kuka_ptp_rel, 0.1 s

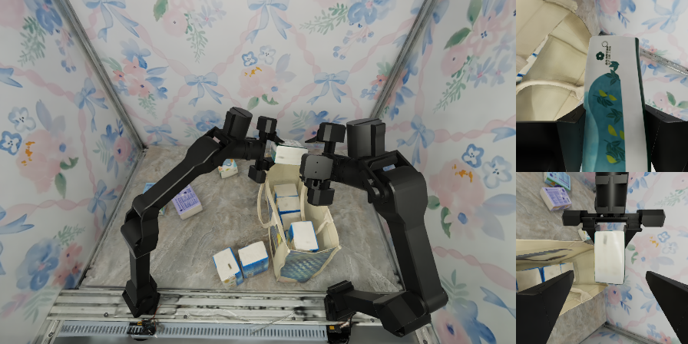R joints 21 73 110 -71 -11 -71, 266 -170 442, 70 47 -54, 65 -9 76, 86. L joints -44 112 125 -40 19 -107, 360 -114 377, 39 -82 -42, 56 -16 82, 39. Camera -126 -51 867, 63 1 -77, 3 -100 1

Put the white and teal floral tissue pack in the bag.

R: GRIP(85.6)
L: PTP_REL {A1 -0.12, A2 0.20, A3 0.34, A4 -0.12, A5 -0.04, A6 -0.63}
L: GRIP(0.0)
